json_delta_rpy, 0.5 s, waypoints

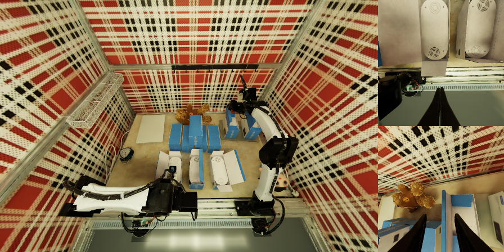R 573 -252 244, 71 21 -67, -6 -94 -35, 53. L 46 126 189, 28 0 -96, -2 -100 0, 0. Camera -50 53 799, 63 0 -77, -1 -100 -1

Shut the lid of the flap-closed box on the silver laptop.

{"right": {"position": {"x": 21.2, "y": 13.3, "z": -53.2}, "rotation": {"roll": 0.8, "pitch": 1.9, "yaw": -0.9}, "grip": 0.58}, "left": {"position": {"x": 0.0, "y": 0.1, "z": -0.2}, "rotation": {"roll": 0.1, "pitch": 0.0, "yaw": 0.0}}}
